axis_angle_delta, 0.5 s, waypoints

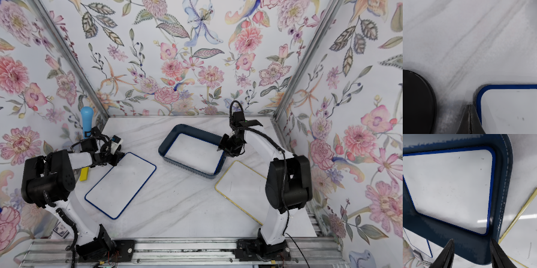R 388 -166 121, 17 37 -91, -39 -82 -41, 41. L 442 378 14, 63 -34 -70, -49 -87 -1, 0. Camera -62 -58 794, 64 -1 -77, -1 -100 0

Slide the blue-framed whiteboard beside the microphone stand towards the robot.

right position: 0.0 0.0 0.0; gripper: 4.1
left position: 0.0 -4.0 -0.1; rotation: 0.02 0.14 -0.99 4.9
